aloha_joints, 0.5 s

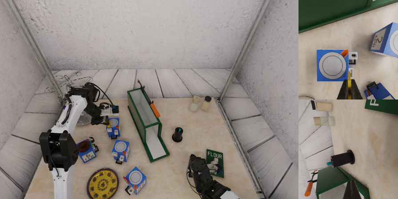R joints 32 53 10 9 33 110, 268 -244 87, 88 -9 -46, -46 6 -89, 0. L joints -5 129 128 -85 24 81, 441 200 150, 4 -42 -91, -100 -6 -1, 3. Camera -75 5 863, 69 -4 -72, -4 -100 2
[-0.086, 2.251, 2.235, -1.476, 0.421, 1.406, 0.03, 0.557, 0.918, 0.178, 0.158, 0.572, 1.918, 0.00]

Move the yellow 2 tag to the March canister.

[-0.085, 2.249, 2.212, -1.482, 0.415, 1.407, 0.00, 0.557, 0.918, 0.178, 0.158, 0.572, 1.918, 0.00]
